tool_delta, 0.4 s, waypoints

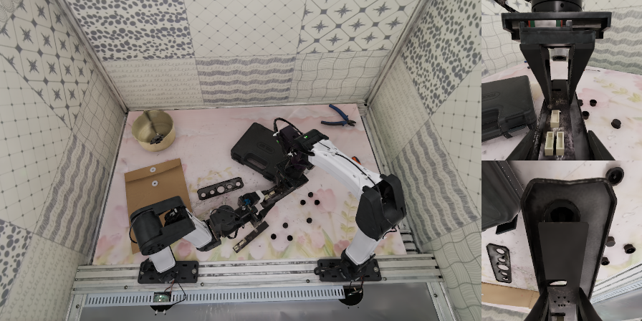R 127 842 389, -25 96 -14, 58 4 -82, 26. L 70 848 346, 82 8 57, 57 5 -82, 49. Camera 977, -2 86 51, 100 2 0

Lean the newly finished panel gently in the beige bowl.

R498500495503500499514 L496500500500499500476
